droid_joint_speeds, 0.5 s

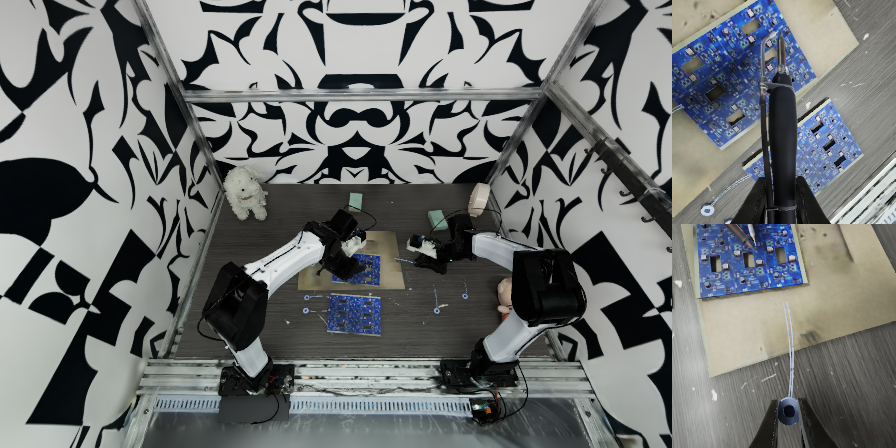R joints 3 98 55 -32 -35 -66, 329 -195 60, 18 57 -80, 96 -28 2, 16. L joints -38 97 76 -52 14 1, 263 48 125, 5 -34 -94, -66 -72 23, 18. Camera -131 93 900, 60 -2 -80, -3 -100 0

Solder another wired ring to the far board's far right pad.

[0.14, 0.09, 0.05, 0.09, 0.00, 0.07, 0.86, 0.00, 0.00, 0.00, 0.00, 0.00, 0.00, 1.00]
